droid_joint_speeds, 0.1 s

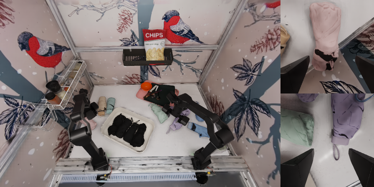R joints 25 95 76 -69 -1 66, 269 -173 112, 1 3 -100, -66 -75 -3, 58. L joints 21 99 77 -60 -18 153, 304 480 113, 2 35 -94, -76 61 21, 75. Camera -131 62 875, 65 0 -76, -1 -100 -1

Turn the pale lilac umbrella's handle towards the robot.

[-0.56, 0.02, 0.02, -0.03, 0.04, -0.41, 0.33, 0.00, 0.00, 0.00, 0.00, 0.00, 0.00, 0.12]
